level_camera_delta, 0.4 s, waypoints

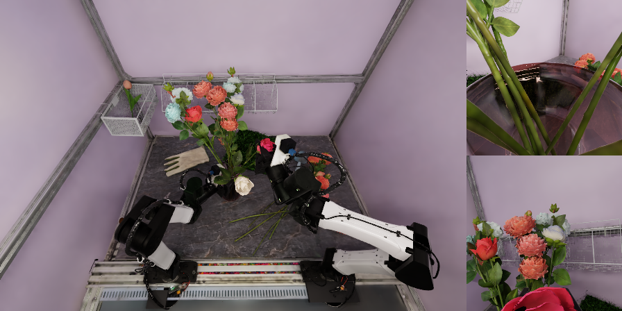R 87 442 412, -34 -23 91, 90 18 39, 27. L -20 709 466, 75 6 66, 67 -1 -75, 66. Camera 880, 0 78 63, 100 0 0

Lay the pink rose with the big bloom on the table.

R575360461502510507494 L500500500500500500497
